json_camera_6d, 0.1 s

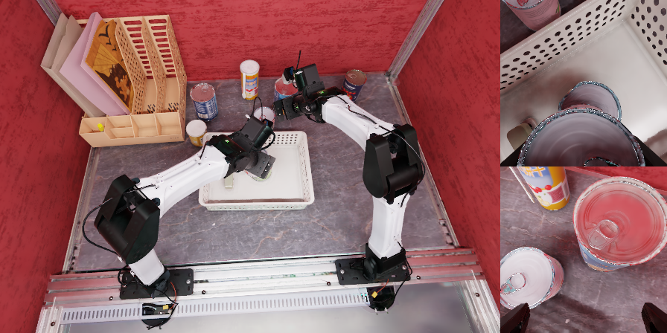R 132 -201 937, -24 -15 96, 92 -35 17, 91. L 18 -21 840, 24 1 97, 86 47 -22, 74. Camera 853, -1 -46 -89
{"right": {"position": [0.132, -0.201, 0.937], "rotation": [-0.310, -0.924, -0.223, 0.920, -0.351, 0.172], "gripper": 0.091}, "left": {"position": [0.018, -0.021, 0.840], "rotation": [0.454, -0.885, -0.106, 0.857, 0.466, -0.219], "gripper": 0.074}}

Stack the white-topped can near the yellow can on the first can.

{"right": {"position": [0.132, -0.201, 0.937], "rotation": [-0.310, -0.924, -0.223, 0.920, -0.351, 0.172], "gripper": 0.091}, "left": {"position": [0.024, -0.032, 0.823], "rotation": [0.438, -0.884, -0.166, 0.850, 0.467, -0.245], "gripper": 0.040}}
